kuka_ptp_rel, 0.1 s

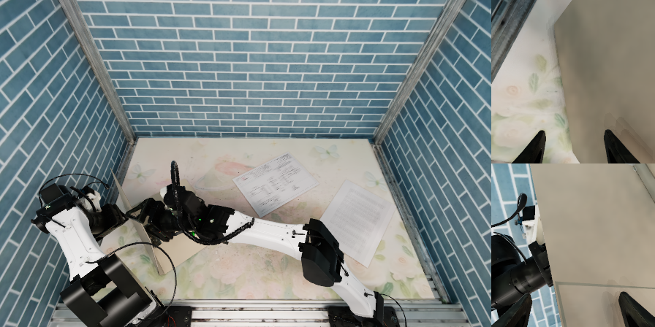R joints 70 132 118 -6 -12 86, 202 337 232, 13 93 -34, -5 -33 -94, 81. L joints 45 75 65 -66 24 9, 230 434 163, 42 -14 -89, 46 -82 35, 57. Camera -130 55 896, 63 -1 -78, 0 -100 1

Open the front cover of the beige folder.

R: GRIP(79.7)
L: PTP_REL {A1 -1.64, A2 2.30, A3 6.15, A4 -2.08, A5 -1.71, A6 -1.52}
L: GRIP(57.9)
